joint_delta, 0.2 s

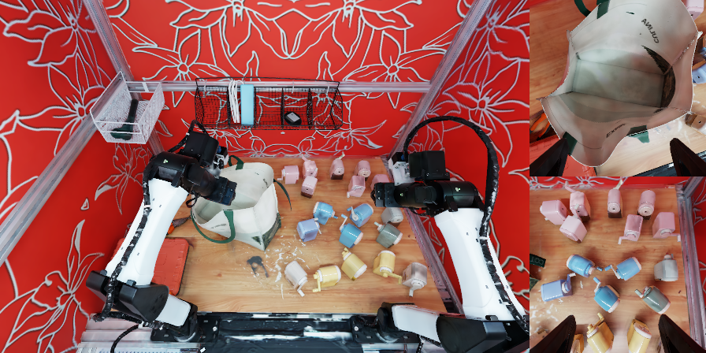R joints 1 72 86 -68 -1 1, 300 -297 296, 59 3 -80, 2 -100 -2, 75. L joints -16 84 104 -82 1 2, 301 204 306, 43 -16 -89, -33 -95 1, 91. Camera -135 67 880, 65 0 -76, 0 -100 0

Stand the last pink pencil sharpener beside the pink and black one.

R530442485489526515501 L500500500500500500501
